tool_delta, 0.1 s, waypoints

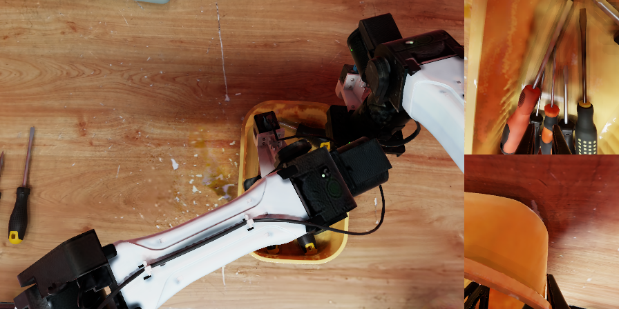R 176 715 128, -20 94 -27, 98 20 -5, 4. L 72 710 67, -8 99 10, 97 5 25, 17. Camera 763, 1 98 18, 100 -1 0

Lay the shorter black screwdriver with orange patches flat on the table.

R500500500501500500496 L500507513496502501499
